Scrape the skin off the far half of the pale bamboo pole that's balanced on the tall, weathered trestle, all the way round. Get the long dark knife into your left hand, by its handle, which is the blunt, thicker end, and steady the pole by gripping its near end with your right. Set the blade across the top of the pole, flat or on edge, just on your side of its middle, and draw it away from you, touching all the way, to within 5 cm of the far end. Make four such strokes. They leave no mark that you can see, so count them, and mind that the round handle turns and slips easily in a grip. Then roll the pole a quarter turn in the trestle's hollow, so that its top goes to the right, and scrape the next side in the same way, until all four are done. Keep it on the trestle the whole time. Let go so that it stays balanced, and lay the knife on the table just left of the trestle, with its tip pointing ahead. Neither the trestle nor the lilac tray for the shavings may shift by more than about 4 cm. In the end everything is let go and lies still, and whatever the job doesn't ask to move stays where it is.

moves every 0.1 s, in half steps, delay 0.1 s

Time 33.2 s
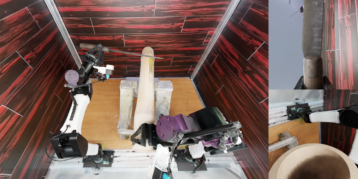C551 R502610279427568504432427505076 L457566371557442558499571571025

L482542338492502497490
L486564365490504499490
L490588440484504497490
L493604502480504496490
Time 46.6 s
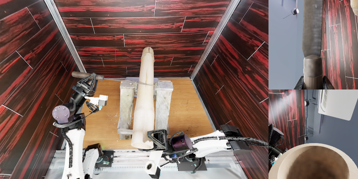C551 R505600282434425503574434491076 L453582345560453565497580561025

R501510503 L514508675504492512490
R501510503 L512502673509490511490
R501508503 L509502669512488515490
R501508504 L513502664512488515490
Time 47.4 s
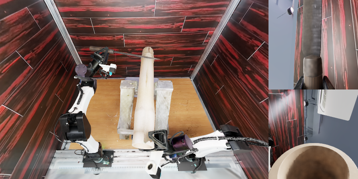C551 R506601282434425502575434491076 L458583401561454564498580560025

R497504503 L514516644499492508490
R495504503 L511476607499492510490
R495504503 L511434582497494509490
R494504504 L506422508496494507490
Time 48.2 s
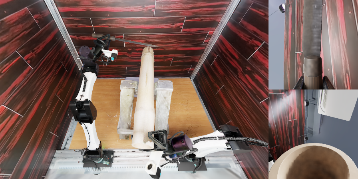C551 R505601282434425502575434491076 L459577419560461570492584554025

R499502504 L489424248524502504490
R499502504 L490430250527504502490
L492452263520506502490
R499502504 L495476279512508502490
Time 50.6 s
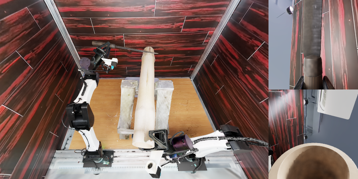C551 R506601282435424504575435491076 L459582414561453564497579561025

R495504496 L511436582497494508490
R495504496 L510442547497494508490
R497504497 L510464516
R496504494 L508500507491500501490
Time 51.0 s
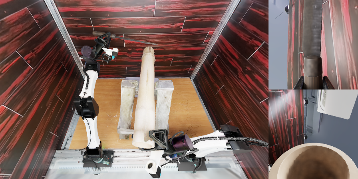C551 R506601282435424504575435491076 L459574426560453564492577563025

R496504494 L510512509491500501490
R495504496 L509504503
R497504497 L509498499
R497504497 L509494497
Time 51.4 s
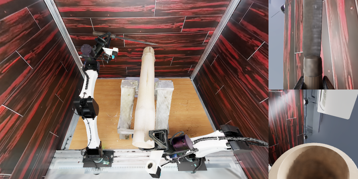C551 R506601282435424504575435491076 L459575428560457567492580559025

R497504497 L508492494
R497504497 L506490496
R495504496 L501490496
R496504494 L499490497
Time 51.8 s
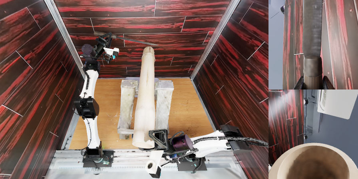C551 R506601282435424504575435491076 L461575427561457567492580559025

R497504495 L498496499
R495504496 L497504503
R497504497 L498506506
R497504497 L498508506
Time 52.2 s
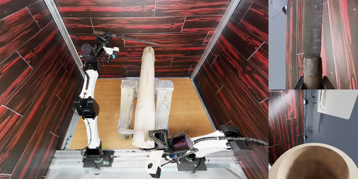C551 R506601282435424504575435491076 L461574426561456566492579560025

R496504494 L498506506
R496504494 L499506504
R497504497 L499504502
R497504497
R497504497
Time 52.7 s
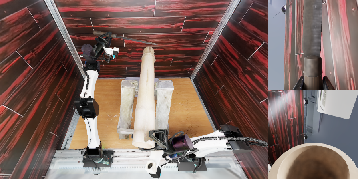C551 R506601282435424504575435491076 L461574427561456566492580560025

R496502494503496499490 L495478463
R493502496 L493456426
R494502494503494499490 L488446357
R494502494503494499490 L486416287511502499490
R494502494503494499490 L483402239521502501490
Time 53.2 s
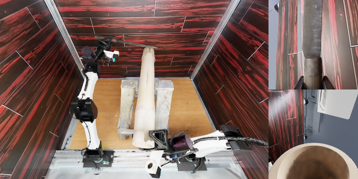C551 R506601282435424504575435491076 L460581423560464571492586550025

R494502494503494499490 L484400225528504503490
R494502494503494499490 L487428239526506504490
R494502494503494499490 L490464263516508503490
R494502494503494499490 L492494282506508502490
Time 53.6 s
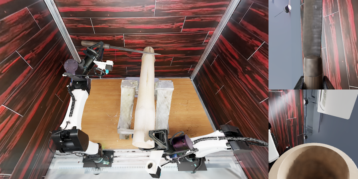C551 R506601282435424504575434491076 L456568381558456569491580559025

R494502494503494499490 L491508293499508502490
R494502494503494499490 L494530315497510503490
R494502494503494499490 L499550337493510502490
R494502494503494499490 L507576408489512501490
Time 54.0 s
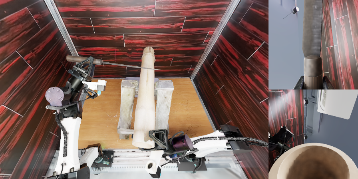C551 R506601282435424504575434491076 L452567347557452567489576564025

R494502494503494499490 L511590468487514500490
R494502494503494499490 L513582519489512501490
R494502494503494499490 L508582553487508500490
R494502494503494499490 L513548587493506502490
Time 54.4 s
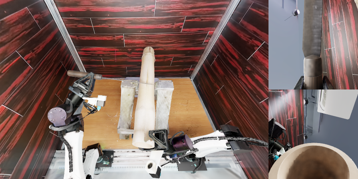C551 R506601282435424504575434491076 L452579340559453566491577563025

R494502494503494499490 L517522613
R494502494503494499490 L517514651500498506490
R494502494503494499490 L512510668502494507490
R494502494503494499490 L510504666506490508490
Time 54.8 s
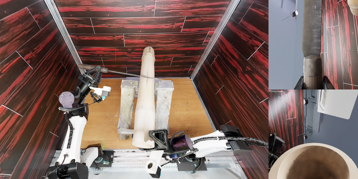C551 R506601282435424504575435491076 L456583361562454564499581559025

R494502494503494499490 L509506665507488511490
R494502494503494499490 L511502657508490513490
R494502494503494499490 L512504660506492513490
R494502494503494499490 L513506664504492512490
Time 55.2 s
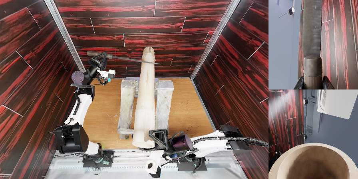C551 R506601283435424504575435491076 L458583389561454564498580559025

R494502494503494499490 L514508667503492511490
R494502494503494499490 L513510652499492510490
R494502494503494499490 L512514637496494507490
R494502494503494499490 L509476600494494506490
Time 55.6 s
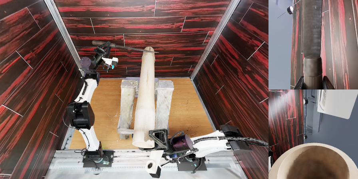C551 R506601283435424504575435491076 L459582415561452564496578563025

R494502494503494499490 L506436576493496508490
R494502494503494499490 L501420503492496506490
R494504494503494499490 L496420435491498503490
R494502494503494499490 L490454366487500502490
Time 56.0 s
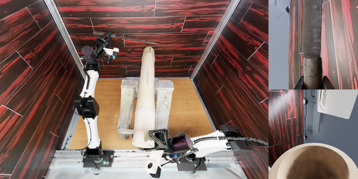C551 R506601283435424504575435491076 L460574426560453565492577563025

R494504494503494499490 L487452310
R494504494503494499490 L487446266506502502490
R494504494503494499490 L483432246518502504490
R494502494503494499490 L482440248520504502490
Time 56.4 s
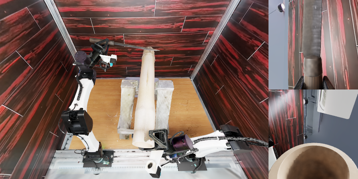C551 R506601283435424504575435491076 L458574403559461571492584554025

R494502494503494499490 L486460262516506503490
R494502494503494499490 L490484275508508503490
R494502494503494499490 L493502285501508503490
R494504494503494499490 L496530313497510503490
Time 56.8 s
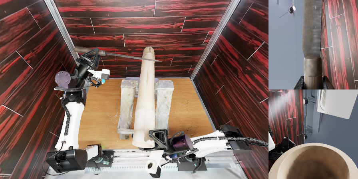C551 R506601283435424504575435491076 L454567364557454567490578562025

R494502494503494499490 L500554340493510502490
R494504494503494499490 L505552409489512501490
R494502494503494499490 L509538465487514500490
R494502494503494499490 L510518495489512501490
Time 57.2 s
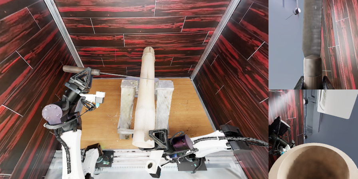C551 R506601283435424504575435491076 L453570337558451565489574566025

R494502494503494499490 L503520509485508499490
R494502494503494499490 L502518507487506500490
R494502494503494499490 L503516503490506499490
R494502494503494499490 L503514503492504499490
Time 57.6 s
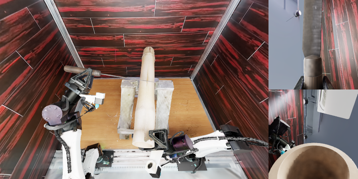C551 R506601283435424504575435491076 L453570337560453564491576565025

R494504494503494499490 L501512503492502499490
R494504494503494499490 L502506501
R494502494503494499490
R494502494503494499490
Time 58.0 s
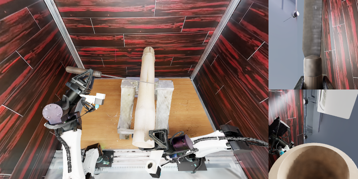C551 R506601283435424504575435491076 L453573339561455565492579561025

R494504494503494499490 L501496496
R494504494503494499490 L501496496
R494502494503494499490 L501496496
R494502494503494499490 L501496498
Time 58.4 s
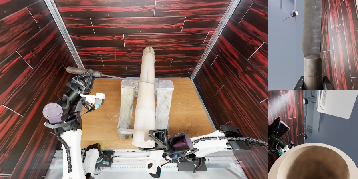C551 R506601283435424504575435491076 L453573339561456566493580560025

R494504494503494499490 L501496498
R494502494503494499490 L501496498
R494504494503494499490 L501496496
R494504494503494499490 L499496497
R494502494503494499490 L499496497
R494502494503494499490 L501496498
R494504494503494499490 L501496498
R494504494503494499490 L501496498
R494504494503494499490 L499496497
R494504494503494499490 L499496497
R494502494503494499490 L500522500
R494504494503494499490 L501550503
R494504494503494499490 L501570528
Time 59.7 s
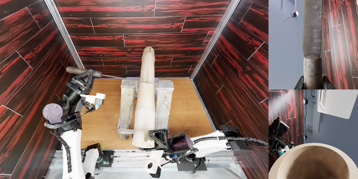C551 R506601283435424504575435491076 L453574339561455566492579561025

R494502494503494499490 L501574549
R494502494503494499490 L505540588
R494504494503494499490 L505528632
R494504494503494499490 L506524673499494502490
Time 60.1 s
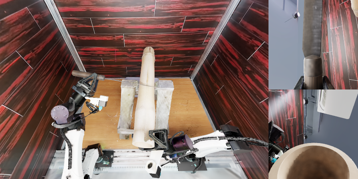C551 R506601283435424504575435491076 L455581344562454563495578562025

R494502494503494499490 L504520687501488503490
R494502494503494499490 L504512678506486506490
R494504494503494499490 L503512676506486508490
R494504494503494499490 L505508668509488511490
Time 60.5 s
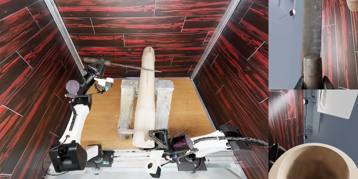C551 R506601283435424504575435491076 L457583374562455564499581558025

R494502494503494499490 L509512671508490509490
R494502494503494499490 L510516674504490508490
R494504494503494499490 L514516675502492507490
R494504494503494499490 L513518658500492506490
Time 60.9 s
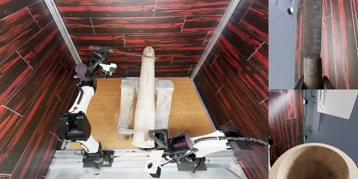C551 R506601283435424504575435491076 L459582402561454564496579561025

R494504494503494499490 L509522644496492505490
R494504492503494499490 L506486609492494504490
R494504494503494499490 L506446584492496504490
R493504489503494497490 L501424528491496501490
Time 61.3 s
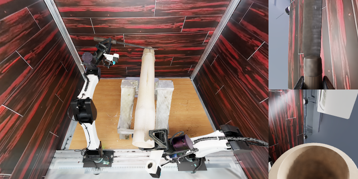C551 R506601283435424504575435491076 L460579422561453564493577563025

R492504485502494494490 L497420478490498499490
R490504484503494492505 L493464426485500499490
R491506489501496490500 L490488389487500500490
R492504491503496492514 L489488343
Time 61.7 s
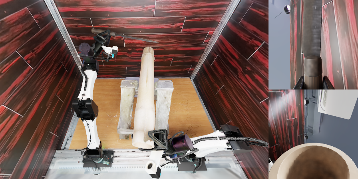C551 R506601282433425504574433491076 L460571421560457567492580559025

R497500495 L488462308511502499490
R503494491506498500510 L483450296519502500490
R514482484515496507500 L484458301518502502490
R516478482515498501500 L486474312514504502490
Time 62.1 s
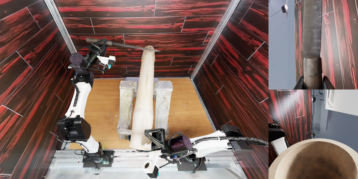C551 R502604283428431508569427496089 L458570394559459570491582556025

R515478482513500492500 L491492324508506501490
R512482483512500477500 L491506337502506501490
R507484485510498463500 L494512346500508500490
R501488485507498454500 L494518365496508501490
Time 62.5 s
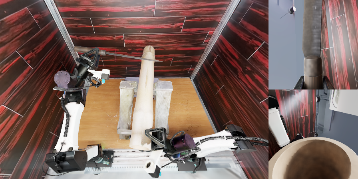C551 R503604284422438508562422495089 L455566364558454567490578562025

R494494485505496447500 L497526383492508499490
R488508485503496440500 L499532415487508500490
R484522486502494435500 L498538442485510499490
R486526485500494435500 L499538472484510499490
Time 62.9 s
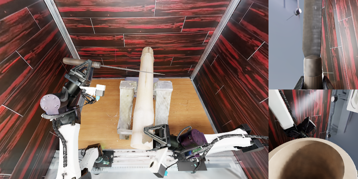C551 R503601284409459509541409496089 L453564340558451565489574566025

R492524485500492437500 L500536487484510497490
R499524485499492439500 L501530504484508497490
R499526485497492438500 L501526511487506496490
R497528484498492436500 L501520511491504497490
